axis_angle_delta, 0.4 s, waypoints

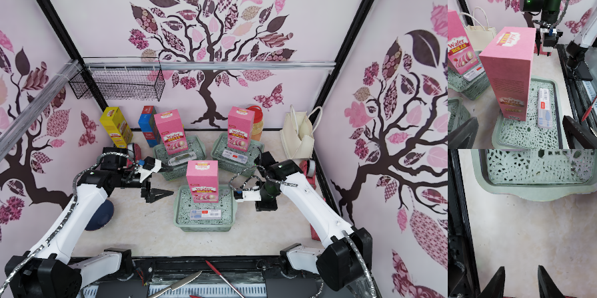R 187 -195 170, 0 20 -98, 100 0 0, 35. L 233 128 281, 15 -93 -34, -99 -15 -3, 91. Camera -128 -59 891, 64 -1 -77, -1 -100 0

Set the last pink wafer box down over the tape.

right position: 0.0 0.0 0.0; rotation: 0.17 -0.24 -0.96 0.6; gripper: 3.6
left position: 0.0 0.3 -0.4; rotation: -0.17 0.84 0.52 2.2; gripper: 9.2
